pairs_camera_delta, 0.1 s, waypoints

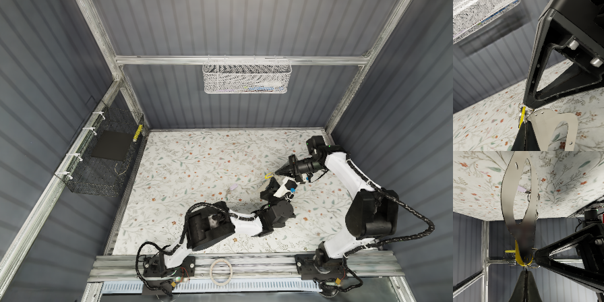R 222 94 818, -84 30 45, -7 77 -64, 2. L 199 123 820, 6 -77 63, 89 33 32, 2. Camera 900, 0 -61 -79

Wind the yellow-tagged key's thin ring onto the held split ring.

R: position x=+0 y=+0 z=+0 rotation rx=+0.0 ry=+0.1 rz=-0.2 grip=-2 | L: position x=+0 y=-1 z=-2 rotation rx=+0.2 ry=+0.3 rz=-0.5 grip=-2
